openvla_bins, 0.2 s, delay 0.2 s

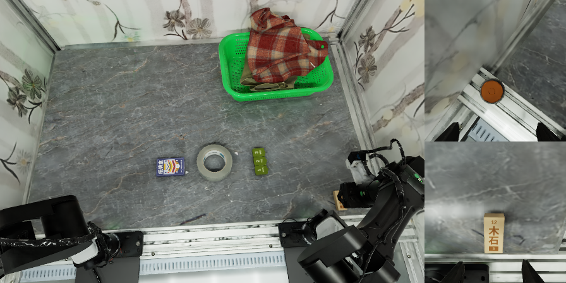R 405 161 776, -1 28 96, 100 -6 2, 55. L -546 291 671, -35 -10 93, 76 -61 22, 76. Camera 865, -1 -36 -93

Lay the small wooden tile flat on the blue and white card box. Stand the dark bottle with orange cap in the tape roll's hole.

128 132 136 128 129 130 151 122 129 147 140 116 129 202
